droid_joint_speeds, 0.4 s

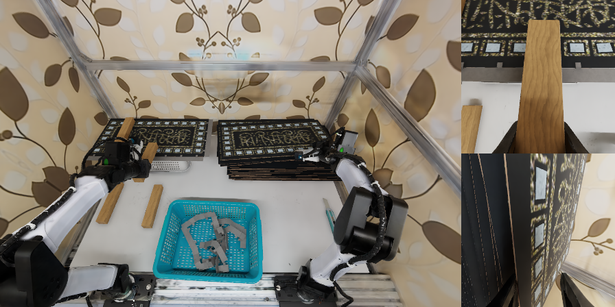R joints -19 100 73 -14 -20 -107, 476 -406 178, 78 10 -62, 62 7 79, 43. L joints -2 79 60 -30 -3 -2, 383 294 182, 66 1 -75, 0 -100 -1, 36. Camera -56 -58 798, 64 1 -77, 1 -100 -1

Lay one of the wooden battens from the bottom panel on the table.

[-0.02, -0.27, -0.19, -0.06, -0.03, -0.03, 0.53, 0.67, -0.82, -0.65, -0.19, 0.42, 0.41, 0.79]
